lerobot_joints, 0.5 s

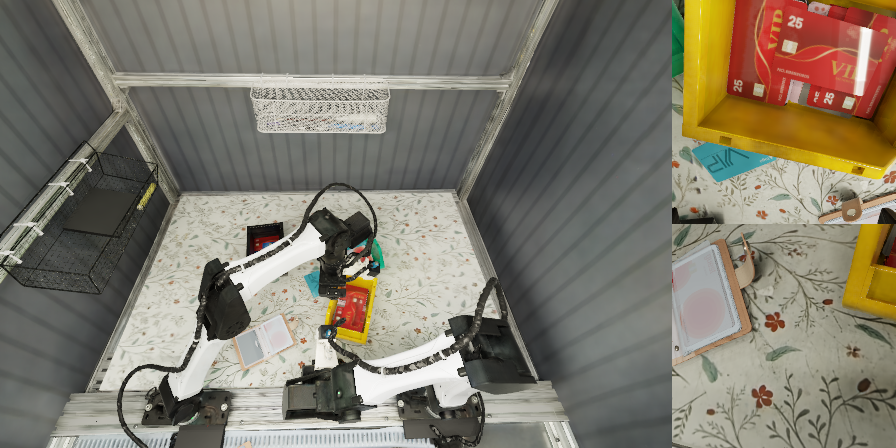R joints 94 87 47 -34 37 87, 76 -8 83, 58 27 -77, 10 -96 -26, 0. L joints -53 129 127 -84 -2 40, 273 -56 144, 7 -3 -100, -100 6 -7, 95. Camera -131 -49 871, 64 -2 -77, -2 -100 0
{"right_j1.pos": 93.6, "right_j2.pos": 86.5, "right_j3.pos": 47.1, "right_j4.pos": -34.0, "right_j5.pos": 37.0, "right_j6.pos": 87.5, "right_grip.pos": 0, "left_j1.pos": -53.1, "left_j2.pos": 129.3, "left_j3.pos": 127.1, "left_j4.pos": -83.5, "left_j5.pos": -1.9, "left_j6.pos": 39.9, "left_grip.pos": 99}

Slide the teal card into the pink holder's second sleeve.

{"right_j1.pos": 93.6, "right_j2.pos": 86.5, "right_j3.pos": 47.1, "right_j4.pos": -34.0, "right_j5.pos": 37.0, "right_j6.pos": 87.5, "right_grip.pos": 0, "left_j1.pos": -42.3, "left_j2.pos": 129.1, "left_j3.pos": 125.2, "left_j4.pos": -88.2, "left_j5.pos": -0.9, "left_j6.pos": 25.4, "left_grip.pos": 100}
